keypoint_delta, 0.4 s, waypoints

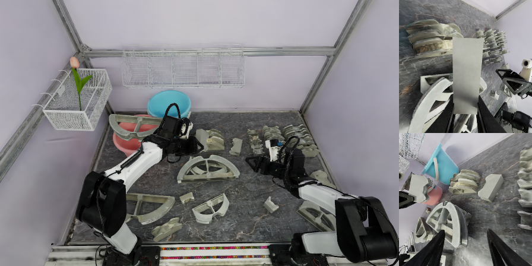R 230 748 463, -67 41 62, 69 65 31, 67. L -4 695 491, 63 68 38, 77 -60 -21, 30. Camera 864, 0 77 64, 100 0 0

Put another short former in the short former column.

R511488517474448440415480434 L539497528533426490594400482
